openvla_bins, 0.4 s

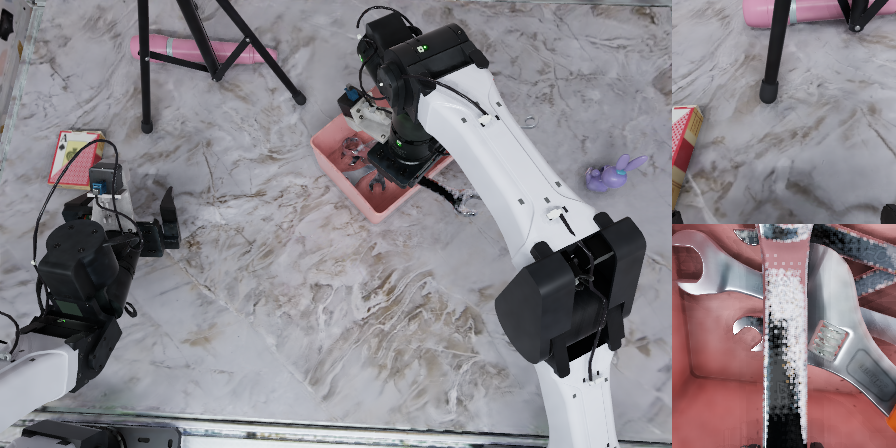R 98 -74 699, 4 32 95, 68 -70 21, 20. L -285 -42 703, -5 -73 68, 99 4 11, 93. Camera 732, -1 -26 -96

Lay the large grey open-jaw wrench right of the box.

149 131 84 181 88 165 0 128 128 128 128 128 128 255
